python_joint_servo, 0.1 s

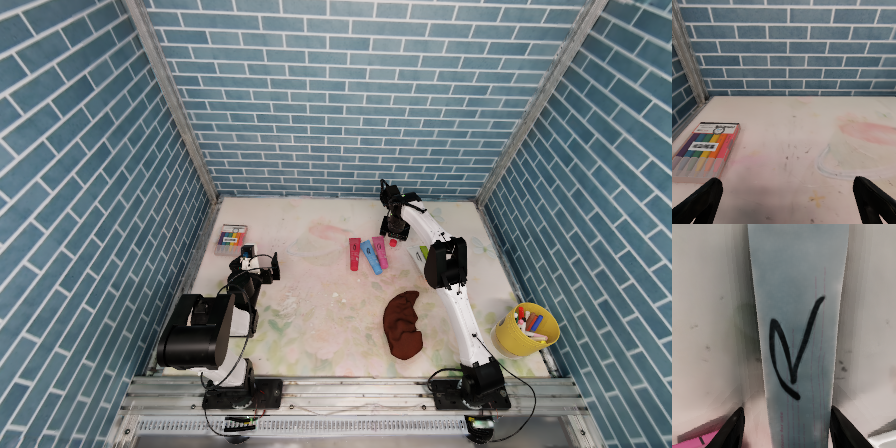R joints 16 156 146 -71 8 35, 532 -164 15, 19 -8 -98, -32 -95 2, 56. L joints 1 88 11 67 2 -1, 364 301 127, 99 -3 -16, -2 -100 2, 93. Camera -143 85 893, 64 -2 -77, 0 -100 3
right.servo_j([0.285, 2.718, 2.554, -1.247, 0.139, 0.612])
right.gripper.move(0.056)
left.servo_j([0.010, 1.533, 0.198, 1.169, 0.036, -0.013])
left.gripper.move(0.093)

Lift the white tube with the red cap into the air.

right.servo_j([0.277, 2.717, 2.553, -1.247, 0.139, 0.604])
right.gripper.move(0.050)
